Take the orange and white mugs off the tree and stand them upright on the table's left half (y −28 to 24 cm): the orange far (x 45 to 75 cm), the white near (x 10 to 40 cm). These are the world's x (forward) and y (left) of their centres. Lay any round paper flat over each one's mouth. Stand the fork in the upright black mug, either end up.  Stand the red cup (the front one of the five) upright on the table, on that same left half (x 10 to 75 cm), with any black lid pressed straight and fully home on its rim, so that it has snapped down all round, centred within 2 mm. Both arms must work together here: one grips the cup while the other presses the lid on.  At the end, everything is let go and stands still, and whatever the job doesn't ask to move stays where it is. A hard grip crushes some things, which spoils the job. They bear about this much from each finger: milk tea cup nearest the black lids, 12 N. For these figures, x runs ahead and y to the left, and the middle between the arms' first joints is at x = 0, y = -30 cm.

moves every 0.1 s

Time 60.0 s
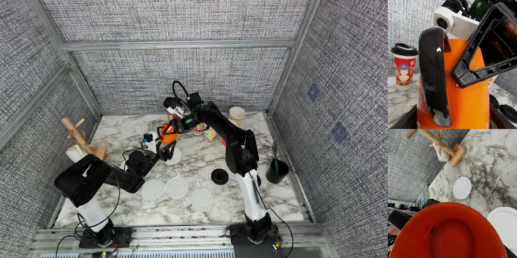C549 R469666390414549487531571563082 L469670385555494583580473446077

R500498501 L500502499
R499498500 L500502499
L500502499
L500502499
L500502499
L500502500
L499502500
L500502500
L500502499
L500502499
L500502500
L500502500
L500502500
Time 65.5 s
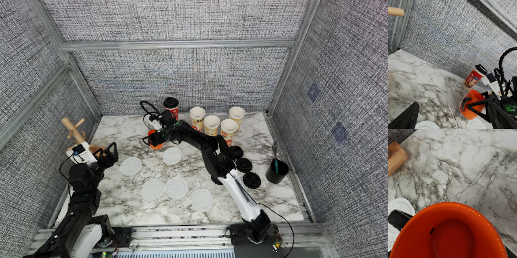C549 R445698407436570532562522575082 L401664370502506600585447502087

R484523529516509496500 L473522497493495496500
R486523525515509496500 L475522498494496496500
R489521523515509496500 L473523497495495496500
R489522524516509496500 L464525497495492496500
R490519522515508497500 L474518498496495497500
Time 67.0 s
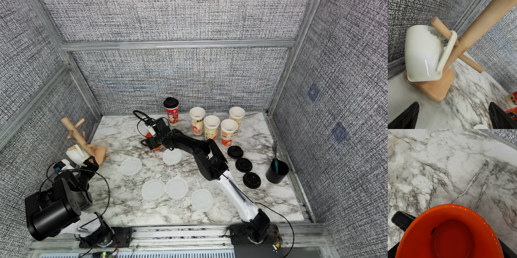C549 R440706413443566550568503573089 L368694367473529592569439539087

R499517509505505498509 L467516502499484500500
R502519505502504497500 L466514508500487501500
R505517503500503497500 L466506514503490504500
R508506499499502497500 L472499513504493504500
R509496495 L481494507504494504500
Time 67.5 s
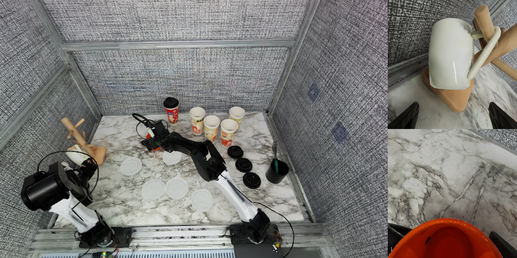C549 R439710415446564555571499571093 L360702369465533587563440549087

R514483489 L487490502504496504500
R516471485 L489493501503496503500
R513460487 L491496501501497502500
R510453490 L491497501501497501500
R510456490 L492499500
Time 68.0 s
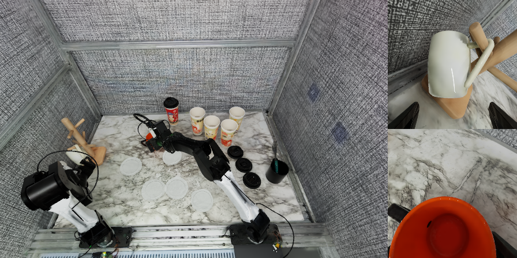C549 R443706412447565554571499570093 L358700370462530588564440548087

R511464489 L495500500
R511470489 L498502500
R510473490
R510475490
R510476490
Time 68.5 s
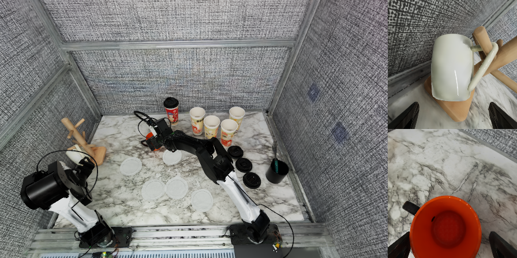C549 R445701410447565555571499570093 L357700370461530587563440549087

R510475490
R510475490
R509476491
R508478492
R507481493
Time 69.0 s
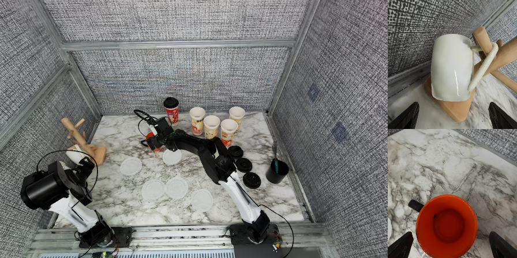C549 R446698409447565555571499570093 L357700370461530587563440549087

R507484493
R507484493
R506484494
R506483494
R505483495
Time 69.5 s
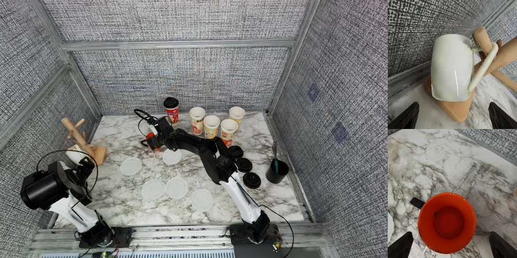C549 R447696408447565554571499570093 L357700370461530587563440549087

R503488497
R502496498
R501505499
R501508499
R500506500
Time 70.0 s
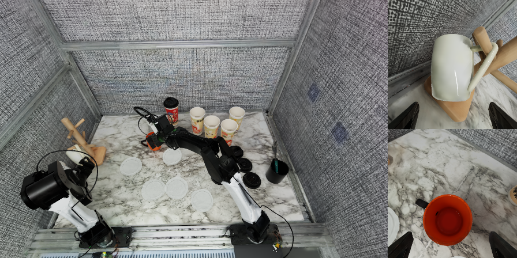C549 R447693407447565555571499570093 L357700370461530587563440549087

R499505500
R499505500
R499504500
R499504501
R499504501
R499504501
R499504501
R500504501
R500504501
R499504500
R499504500
R499503500
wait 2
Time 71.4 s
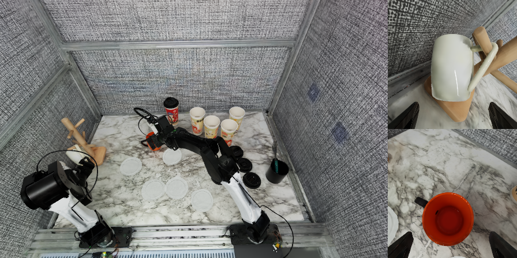C549 R447694407447566554571499571093 L357700370461530587563440549087

R500498501
R500498501
R500498501 L496503505499503501500
L492506511499506501500
L490508516498506501500
L491508516498505501500
L497506510499504501500
